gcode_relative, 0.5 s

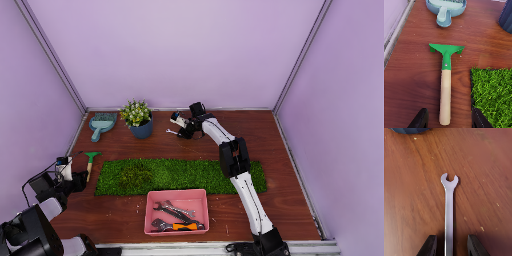R 569 -6 17, 27 60 -75, 91 -41 0, 32. L 304 419 78, 84 -3 -54, 3 -99 10, 46. Camera -108 -41 859, 64 -3 -76, -3 -100 1

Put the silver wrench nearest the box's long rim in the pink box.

T1 G91 G1 X0.1 Y0.1 Z-0.6 A0.0 B0.0 C0.0 S31.6
T2 G91 G1 X0.0 Y0.0 Z0.0 A0.0 B0.0 C0.0 S46.1
